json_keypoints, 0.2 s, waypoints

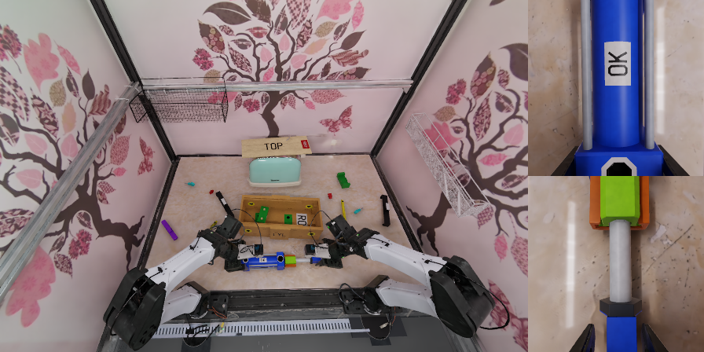R 144 -138 35, 0 49 -87, 100 0 0, 37. L 144 148 45, 0 -42 -91, -100 -1 1, 54. Camera -128 71 888, 64 -1 -77, -2 -100 -1
{"right": {"points": [143.9, -195.8, 139.8, 115.3, -137.6, 34.9, 172.2, -137.5, 34.9]}, "left": {"points": [144.2, 197.7, 154.0, 106.9, 147.3, 45.2, 181.0, 148.0, 44.7]}}

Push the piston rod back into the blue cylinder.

{"right": {"points": [144.6, -194.2, 137.5, 117.6, -138.1, 31.2, 173.8, -138.5, 31.5]}, "left": {"points": [144.2, 197.8, 154.0, 112.6, 147.4, 45.2, 175.2, 148.0, 44.8]}}
